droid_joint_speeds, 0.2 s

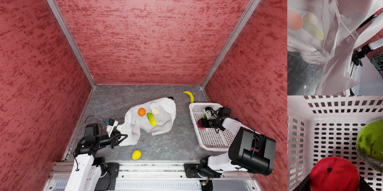R joints -28 88 45 -26 -18 -25, 301 -406 42, 44 10 -89, 3 -99 -10, 59. L joints 8 37 20 -36 70 8, 160 165 161, 33 -90 -28, -62 -43 65, 15. Camera -51 57 799, 63 0 -77, 0 -100 1

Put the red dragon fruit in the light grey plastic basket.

[0.00, -0.01, 0.01, -0.03, -0.01, 0.00, 0.08, 0.00, 0.00, 0.00, 0.00, 0.00, 0.00, 1.00]
